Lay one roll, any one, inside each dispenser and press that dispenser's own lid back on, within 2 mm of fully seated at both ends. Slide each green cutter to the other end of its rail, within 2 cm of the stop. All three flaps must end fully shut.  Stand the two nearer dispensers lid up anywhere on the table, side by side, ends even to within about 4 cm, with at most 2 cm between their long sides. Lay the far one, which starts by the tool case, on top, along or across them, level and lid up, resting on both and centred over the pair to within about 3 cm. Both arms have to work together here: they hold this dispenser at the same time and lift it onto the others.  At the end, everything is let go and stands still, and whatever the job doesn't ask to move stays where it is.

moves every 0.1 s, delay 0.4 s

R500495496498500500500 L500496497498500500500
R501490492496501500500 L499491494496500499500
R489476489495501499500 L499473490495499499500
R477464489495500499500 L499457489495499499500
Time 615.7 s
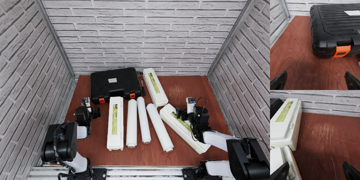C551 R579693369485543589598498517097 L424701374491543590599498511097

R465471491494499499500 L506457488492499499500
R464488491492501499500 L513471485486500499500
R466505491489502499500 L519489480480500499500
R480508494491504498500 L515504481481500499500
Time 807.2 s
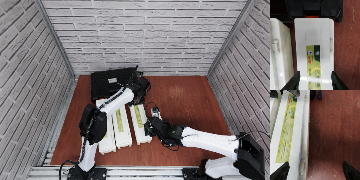C551 R524690336485574566597500523097 L500688373501592538598492518052

R482490500508503504500 L498497501507497506506
R486491501507503503500 L498497501507497505500
R489491502506503503500 L498496502506497504500
R490491502505503502500 L498496502506497503500
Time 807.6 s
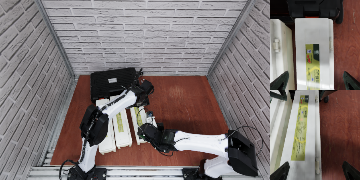C551 R517690334484569570598500522097 L501688373496590544598495519094

R490492501505502502500 L499496501505497503500
R489493500504502502500 L499497500505497503500
R490494499504501502500 L500497500505497503500
R491493500504502502500 L499497500504497503500
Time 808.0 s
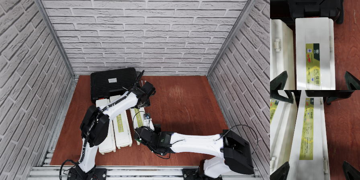C551 R514690333484567573598500522097 L501689372494589546598497519096

R493493501504502502500 L498496501504497503500
R495492502504502502500 L498496502504497503500
R497493503503502501500 L498496502504498503500
R497493503503502501500 L498496502503498503500
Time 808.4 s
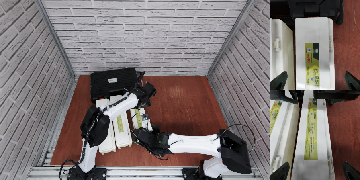C551 R512691332483566573598500522097 L501689372493588547598498519096

R497493503503502501500 L498497501503498502500
R498494502502501501500 L498498501
R499497501
hold
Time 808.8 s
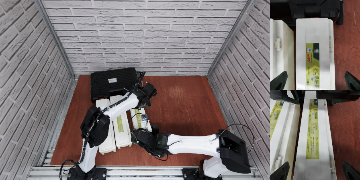C551 R511690332483565574598500522097 L501689372491587548598499520096

hold
hold
hold
R498506500501500501500 L502507501
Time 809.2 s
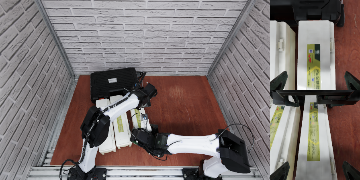C551 R511689333484564575598501521097 L501688372489586550598500521096

R497511501 L503514502500500499500
R498520501 L503523502
R502528501500501500500 L503529502
R505532500 L503532502
R506532500 L504533502
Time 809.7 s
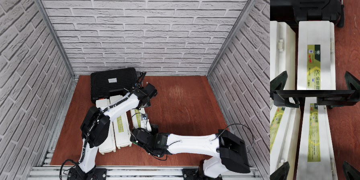C551 R509689333483563576598502521097 L501689372489586550598499522096

R505526500499500499500 L503531502
R505521500 L503528502
R504514500 L503522502
R504513499 L503518502498501501500
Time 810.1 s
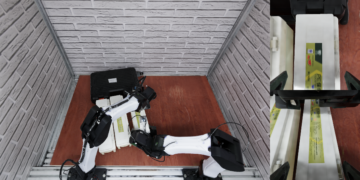C551 R509697333483563576598502520097 L500696372490586550598499522096

R504511498 L502516501
R504511498 L501516500497501502500
R504511498497499499500 L501516500497500502500
R504511498497499499500 L501516500497500502500
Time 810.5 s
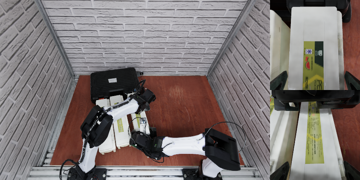C551 R510699334484562577598501519097 L501699372491585552598497522096

R504510497497499498479 L500514500497501502479
R503508497498499498479 L500508500498501501479
R502498498498499498488 L500494500499500500489
R503491498498500498489 L499487499499500501489
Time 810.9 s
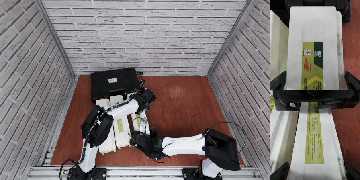C551 R510700333484562577598502520097 L501701372490586551598498522096

R503479497499499498489 L499475499499500501489
R504468495499499497490 L500462498
R506454496501499497490 L500447498501500500490
R508444497503499496490 L500434499504500500490
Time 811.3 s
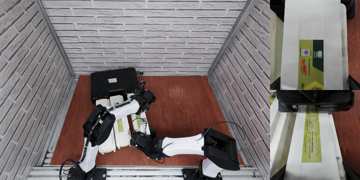C551 R510701333484562577598501519089 L501702372489586550598500522088

R508438498505499496490 L501425500506500500490
R508434498506499495490 L499421499507500500490
R506435499507499496490 L498421499508499499490
R506437498508499496490 L498422500509499499490
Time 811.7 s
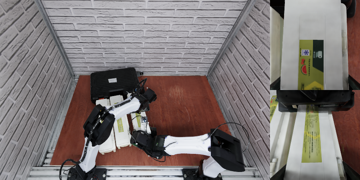C551 R510694332483565574598504519089 L501697371488588546598503521088

R505448498508498497490 L500433501510499498490
R505457498507498497490 L501443502509499497490
R496471497506498497490 L493460501509499497490
R488479495505499497490 L485469501508499497490
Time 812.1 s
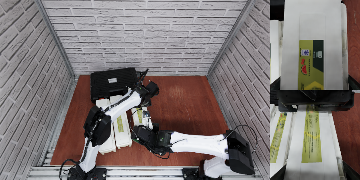C551 R511678332483564575598505518089 L502681371488588546598503520088

R475484493505499498490 L472473499508499497490
R464484492506498498490 L462472497510498497490
R460483492508497497490 L457470496511498497490
R461483492508498496490 L458469497512499496490
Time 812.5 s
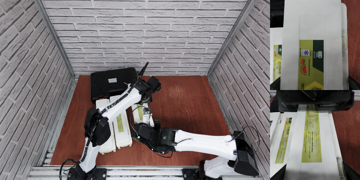C551 R511673331483563576598504518089 L502675370488587547598503520088

R464484493509499496490 L461469499512499495490
R465485493509499495490 L463470499512500495490
R466487493509499495490 L464472499512500495490
R467487493508499495490 L465472499512500495490
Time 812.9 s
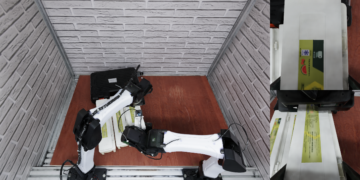C551 R497674328481564574598507520089 L488677367485588546597505522088

R479486496508499495490 L477472502511501496490
R483487497507499495490 L481473503511501495490
R486488497507500494490 L484474503510501495490
R485488497507500495490 L485475503510501495490
